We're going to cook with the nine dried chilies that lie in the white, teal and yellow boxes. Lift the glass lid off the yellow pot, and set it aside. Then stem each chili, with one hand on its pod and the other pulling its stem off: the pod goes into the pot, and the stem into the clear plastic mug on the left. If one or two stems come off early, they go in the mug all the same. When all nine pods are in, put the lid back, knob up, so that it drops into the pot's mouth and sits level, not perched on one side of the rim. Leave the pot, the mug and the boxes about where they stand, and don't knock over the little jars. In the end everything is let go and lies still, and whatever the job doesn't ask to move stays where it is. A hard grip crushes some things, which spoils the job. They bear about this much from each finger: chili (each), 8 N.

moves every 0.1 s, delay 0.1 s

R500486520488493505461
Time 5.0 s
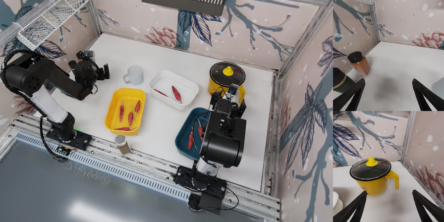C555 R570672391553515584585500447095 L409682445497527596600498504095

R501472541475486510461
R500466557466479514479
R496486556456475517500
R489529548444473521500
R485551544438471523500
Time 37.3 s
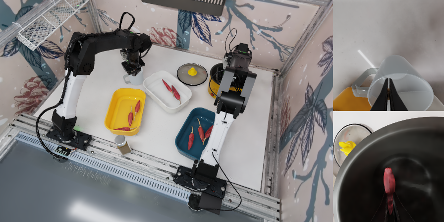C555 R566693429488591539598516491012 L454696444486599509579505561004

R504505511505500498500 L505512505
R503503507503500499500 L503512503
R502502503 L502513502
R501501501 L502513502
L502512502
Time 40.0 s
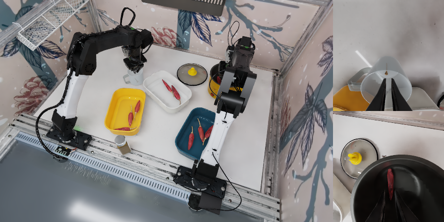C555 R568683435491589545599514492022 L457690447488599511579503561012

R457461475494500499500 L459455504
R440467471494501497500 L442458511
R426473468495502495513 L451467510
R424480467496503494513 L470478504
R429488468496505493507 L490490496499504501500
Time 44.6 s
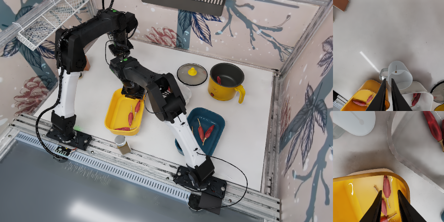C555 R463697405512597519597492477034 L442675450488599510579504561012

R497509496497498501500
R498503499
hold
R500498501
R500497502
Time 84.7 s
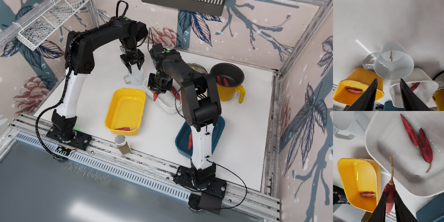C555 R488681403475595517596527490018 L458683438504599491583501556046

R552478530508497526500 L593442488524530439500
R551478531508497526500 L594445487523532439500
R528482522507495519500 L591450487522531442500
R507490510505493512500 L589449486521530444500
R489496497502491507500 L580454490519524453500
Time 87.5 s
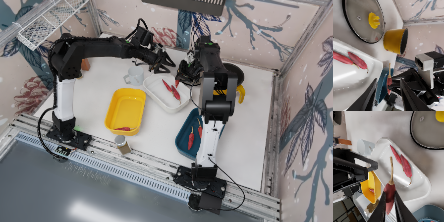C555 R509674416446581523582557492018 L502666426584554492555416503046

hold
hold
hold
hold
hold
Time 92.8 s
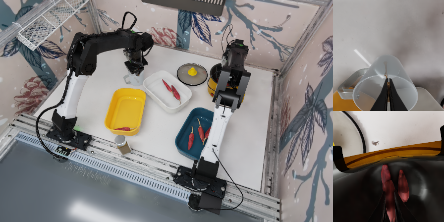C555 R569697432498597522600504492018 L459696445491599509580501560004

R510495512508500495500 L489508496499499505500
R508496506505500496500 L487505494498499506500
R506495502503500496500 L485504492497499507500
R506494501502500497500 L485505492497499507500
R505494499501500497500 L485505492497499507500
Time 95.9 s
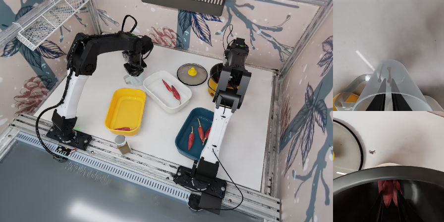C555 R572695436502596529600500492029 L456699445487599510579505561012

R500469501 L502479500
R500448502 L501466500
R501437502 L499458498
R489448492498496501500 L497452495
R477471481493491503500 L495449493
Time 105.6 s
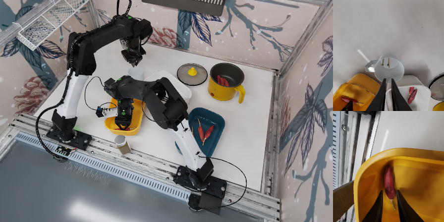C555 R444704367482596480499520598029 L457679445488599510579504561012

R501512498
R501509498
R502507497
R502506497
R502506497
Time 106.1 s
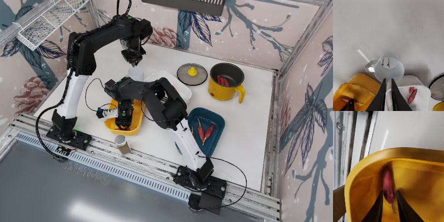C555 R444706367482596480499520598029 L457679445488599510579504561012

R502505497
R502504497
R501502498
hold
hold
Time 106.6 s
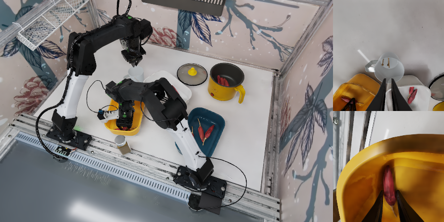C555 R445708366483596479499521598029 L457679445488599510579504561012

hold
R500499500500500500490
R500499500500500500490
R500499500500500500494
hold
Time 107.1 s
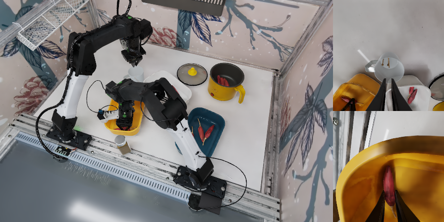C555 R445708366482596480499521598022 L457679445488599510579504561012

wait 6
R500486500
R500474500
R499454501
R498438503
R507432509500507503500
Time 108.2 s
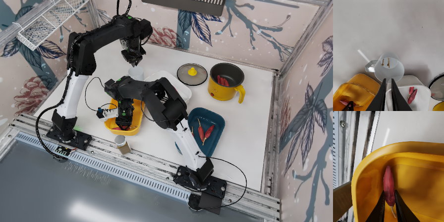C555 R445703366484596478499522598022 L457679445488599510579504561012

R518434514498513503500
R538450527494526503500
R551464540491536503500
R559475548489543503500
R559478551489546505500
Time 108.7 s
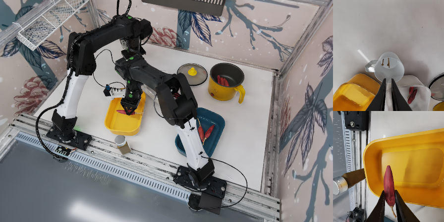C555 R456686378475595480524526593022 L457679445488599510579504561012

R555478551490547507500
R552476552492548508500
R551475555494548511500
R550477556495548512500
R551480559496548513500
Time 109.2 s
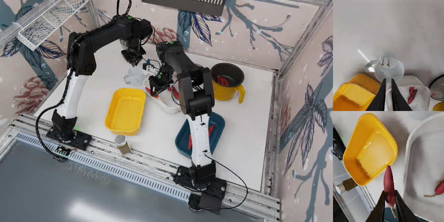C555 R483681401458590490572540557022 L457679445488599510579504561012

R551482562498549513500
R551485565498549514500 L521493481507507487535
R551488566498549514500 L543486462514514473535
R533492549499534511500 L561475446520520460518
R514494531500520507500 L583455449527524449500
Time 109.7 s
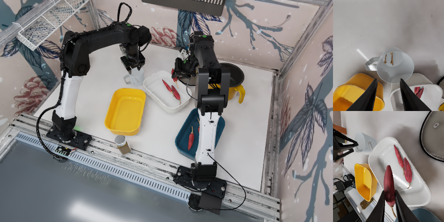C555 R508676422448584516585553502022 L458683435494599511583499556046

R500494516501508504500 L592449458530524443500
R493495511503503503500 L592454460528523443500
R495496510503501501500 L588460462525522446500
R497498509503501501500 L585457464524520448500
R498498507 L578458479520515455500
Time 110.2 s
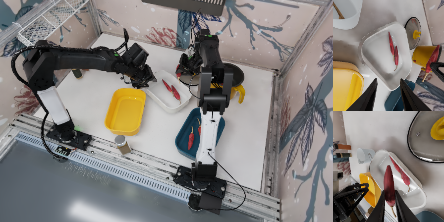C555 R510675427447582522582556491022 L482677411552581528578442523046

R499499506 L570460491516511463500
R500499504 L549463502511506472500
R500500502 L529474505507503482500
L516475503505502487500
L511477501504501490500
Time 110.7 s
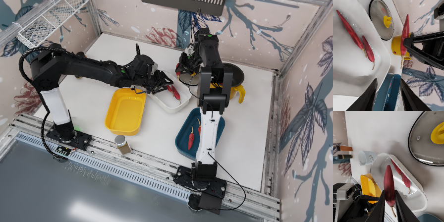C555 R510674428446581524582557492022 L499673406576558529560420506046

L509482500503501492500
L507484499502501493500
L506485500502501494500
L504489500501501495500
L502492500501501497500
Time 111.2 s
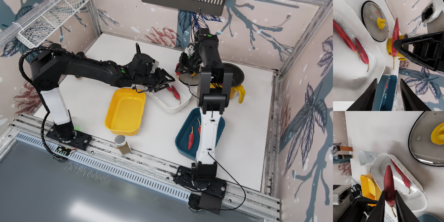C555 R510674428446581524582557492022 L501669407579553531555416504046

L501495499
L500497499
L499498499
L499498500
L499498500
L499499500
L499499499
hold
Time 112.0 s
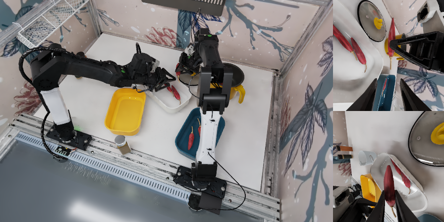C555 R510674428446581524582557492022 L502668407580551530553415503046

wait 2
L499502500
L499502500
L499502500
L499502500
L499502500
L499502500
L507505503
L515508506
L522512510
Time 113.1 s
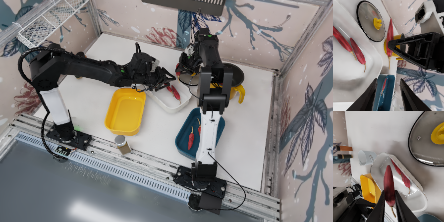C555 R510674428446581524582557492022 L502667407581551531552415503046

L527515513
L526517512
L524513511
L520509509
L516506507
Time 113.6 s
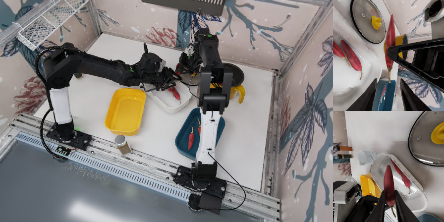C555 R510674428446581524582557492022 L510672410580552530554416503046

L512505505
L510505504
L509505503
L508505503
L508504503
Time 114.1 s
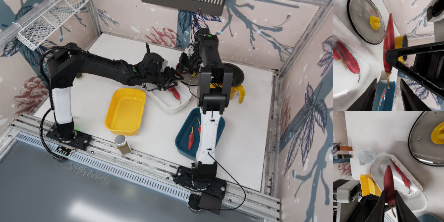C555 R510675428446581523582557492022 L511672411580552530554416503046

L508504503
L506503502500500499460
L503502501500500499460
L502499500500500499481
L501499500
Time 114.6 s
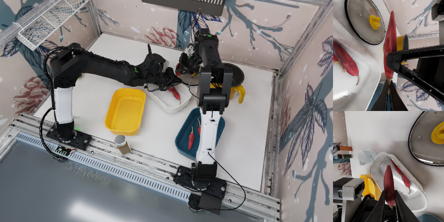C555 R510675428446581523582557492022 L513674412580552530554416503004

L501499500
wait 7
L501499500500500500508
L501499500501500500508
L500500500500500500505
L498502500
L498503500
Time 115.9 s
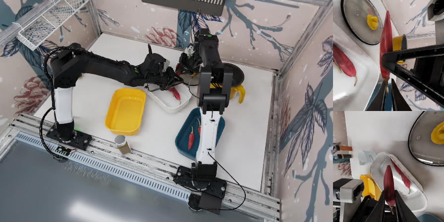C555 R510675428446581523582557492022 L514673412581550530552415503011

L498503500
L498503500500500501495
L498503500500500501495
L498503500
hold
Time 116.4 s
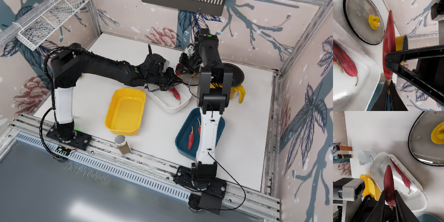C555 R510675428446581523582557492022 L513674412580551531553415503004

hold
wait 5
R499499502 L500500495
R499499503 L500500490
R500498505 L496499484500500501500
R502497507 L493498478499500502500
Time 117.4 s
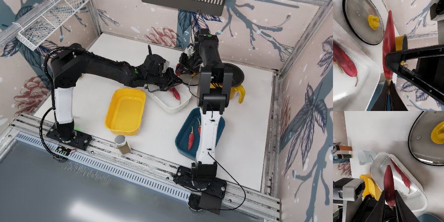C555 R510675428446581523582557491022 L513674411581550531552415502004

R515494509503500496500 L479498484494497508500
R529492512506501493500 L467499491490495513500
R551491508507502488500 L449502513483489523500
R572491504507504484500 L435507529478485531500
R585488502508504480500 L425512542474482538500
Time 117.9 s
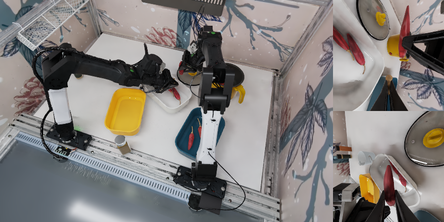C555 R517672429450583526584554493022 L506672409574561530561421510004

R588484500508503478500 L417517540470482542500
R584485499509501477500 L413527532467483546500
R580489499508501477500 L409540525463484550500
R572502498507501478500 L405545517462485550500
R567508500508501478500 L403540511463487547500
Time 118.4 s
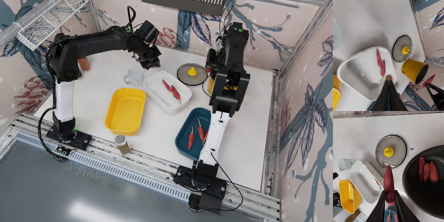C555 R548668429470588536593535491022 L486670436538589524578455545004

R554518503508501480500 L411535501470490539500
R544523504508501482500 L422532495475494531500
R531524508508500486500 L441536485482498523500
R522523512509500489500 L459539486487500515500
R518517514509501491500 L473543486491501511500
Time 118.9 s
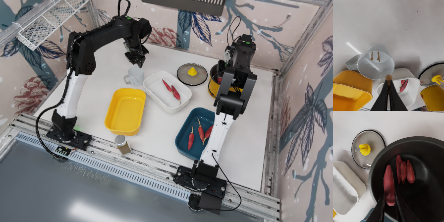C555 R562682427483591537597522492022 L463683445505600501579495561004

R517512515508501492500 L481542491494500508500
R516500514508501493500 L489533497497500505500
R515495512507501494500 L491528501498499505500
R513496507504502495500 L490520499497499505500
R511497504502502496500 L487516496496499506500
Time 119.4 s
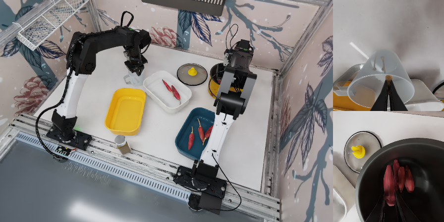C555 R564687430486590542598518494022 L461695444503600499580499560004

R511498503502502496500 L485512492495499507500
R511498503502502496500 L484509491495499507500
R509498503502502497500 L484508491494499507500
R507498501 L484508490494499508500
R503499500 L485507491494499507500
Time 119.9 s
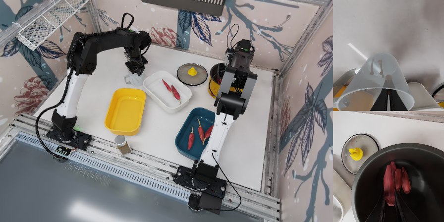C555 R566686431489589543598516493022 L461697445503600500580497560004

L488505491495499506500
L493501493497500504500
L496499496
R499498500 L499498498
R499498500
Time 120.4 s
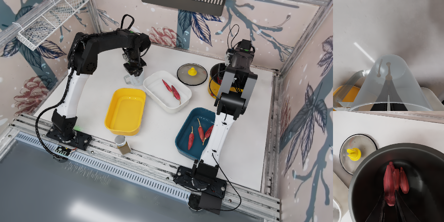C555 R567687431490589543599515492022 L458699443497600496580505560004

R499498500 L501498500
R499498500 L502498501
R499498500 L502498501
R499498500 L502498501
R499498500 L502498501
R499498500 L502498501
R500498500 L502498501
R500498500 L502499501
L502498502
L502499501
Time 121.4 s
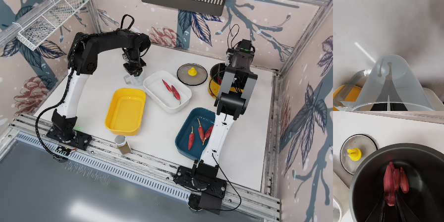C555 R567686430490589544599515492022 L457699443497600495580506560004

L501499501
L501499501
hold
R500499501500500500506 L501499501500499499509
R500499501500500500506 L501499501500499499509
L501499501500500499505
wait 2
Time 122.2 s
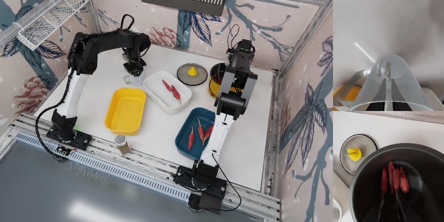C555 R567686430490589544599515492027 L458699443497600496580505560012

hold
R500484501 L500490501
R500468501 L499481501
R496456493 L498468501
R491454483498500500500 L495461497
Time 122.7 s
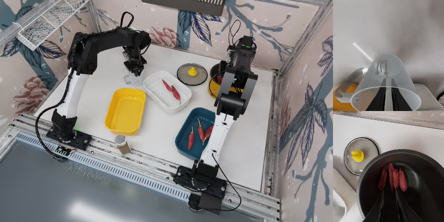C555 R567680431490589545599515492027 L459695444499600498580502560012

R479470457494501499500 L492455495497500502500
R472482441493503498500 L490454492496500503500
R466498425492504497508 L489470490495500504500
R463508422492505497508 L488491488493500505500
R466516425493505496500 L487510487491500507500
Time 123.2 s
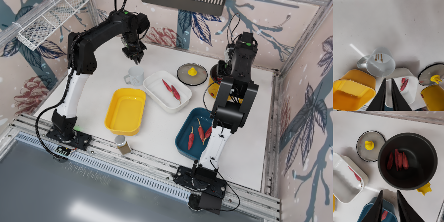C555 R558668411492591542599513491032 L461676447503600503580496560012

R469521429494506495500 L489513490493500506500
R471524431494506494500 L493512494495500504500
R471525431494507494500 L494510496496500503500
R471526431494507494500 L494510496496500503500
R472526429494508494500 L495509497496500503500
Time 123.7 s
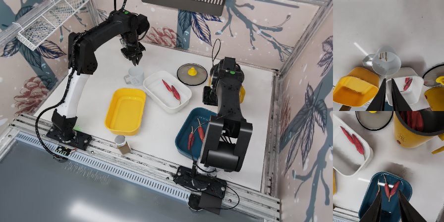C555 R542674380497593536599508487034 L459677444499600498580501560012

R472527426493508494500 L497507498498500502500
R473528423491509494500 L499503499
R485523446491509495500
R499517469492510496500 L501496501
R509512488493510496500 L502496501
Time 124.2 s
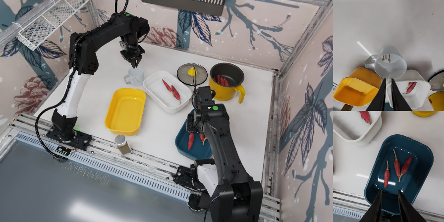C555 R528679354501594535599504487034 L457680443496600494579506560012

R509512494494507496500 L502496501
R507511495494505497500 L501496501
R506511495495503497500 L501496501
R505509496495502497500 L501496501
R503505497498501498500 L501496501
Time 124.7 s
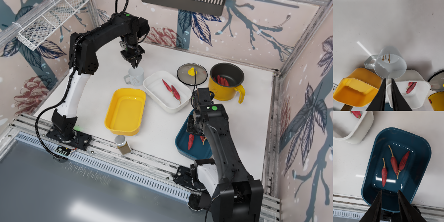C555 R530682353505595530598501480034 L457680444497600495579506560012

R502501499 L501495501
L501496500
L500496500
L500496501
L500496500
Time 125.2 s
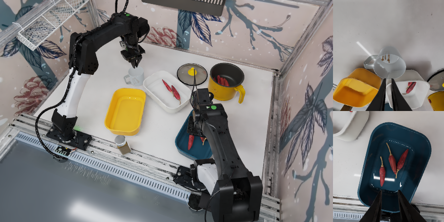C555 R531683352507596528598499479034 L458680444497600495580505560012

L500497500
hold
hold
hold
hold
